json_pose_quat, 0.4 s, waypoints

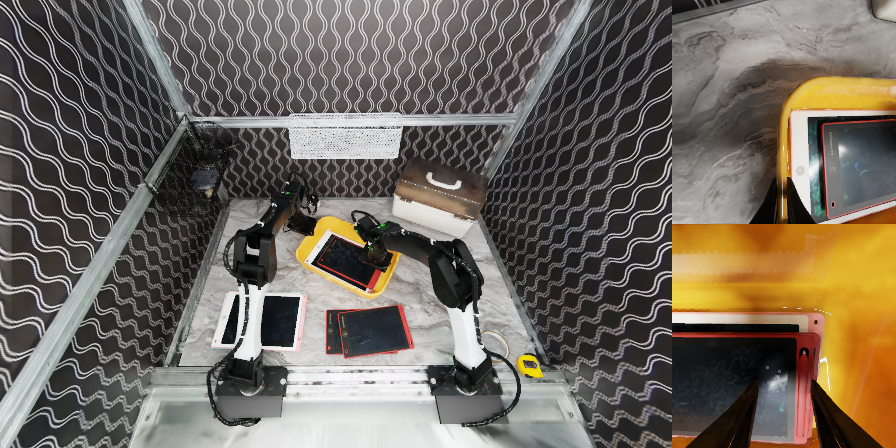R 376 -80 34, 18 -4 -98, -47 -88 -5, 55. L 500 162 67, 17 -31 -93, -49 -85 19, 9. Camera -133 59 897, 63 0 -77, 0 -100 -1
{"right": {"position": [0.376, -0.080, 0.034], "rotation": [0.003, -0.966, 0.242, -0.094], "gripper": 0.055}, "left": {"position": [0.500, 0.162, 0.067], "rotation": [0.133, 0.954, -0.240, 0.124], "gripper": 0.009}}

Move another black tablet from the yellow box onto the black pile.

{"right": {"position": [0.390, -0.049, 0.023], "rotation": [0.031, -0.964, 0.248, -0.094], "gripper": 0.034}, "left": {"position": [0.498, 0.159, 0.067], "rotation": [0.137, 0.953, -0.240, 0.122], "gripper": 0.000}}
